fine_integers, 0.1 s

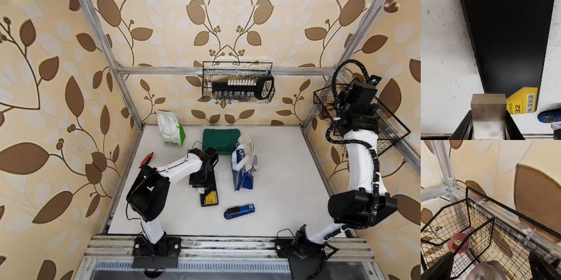R 439 -502 454, 68 -70 -23, -71 -70 2, 84. L 247 123 81, -5 1 -100, -4 -100 0, 31. Camera -117 71 888, 64 1 -77, 1 -100 -1
43899,-50191,45432,19798,-8189,15514,8402,24684,12337,8144,-31340,620,827,3129

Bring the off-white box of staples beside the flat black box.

43890,-50189,45415,19804,-8187,15533,8510,25017,9580,6834,-31280,-2166,323,0
